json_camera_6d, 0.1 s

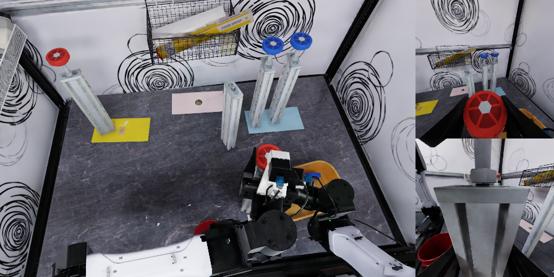R 128 110 667, -95 -27 13, 30 -84 45, 61. L 127 36 533, 16 -86 49, 99 14 -8, 58. Camera 865, -1 -50 -87
{"right": {"position": [0.128, 0.110, 0.667], "rotation": [0.012, -0.472, -0.882, 0.301, -0.839, 0.453], "gripper": 0.061}, "left": {"position": [0.127, 0.036, 0.533], "rotation": [-0.004, -0.498, -0.867, 0.987, 0.137, -0.083], "gripper": 0.058}}

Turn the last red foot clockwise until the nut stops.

{"right": {"position": [0.127, 0.113, 0.671], "rotation": [0.008, -0.489, -0.872, 0.295, -0.832, 0.469], "gripper": 0.039}, "left": {"position": [0.138, 0.041, 0.531], "rotation": [-0.011, -0.491, -0.871, 0.896, 0.382, -0.226], "gripper": 0.039}}
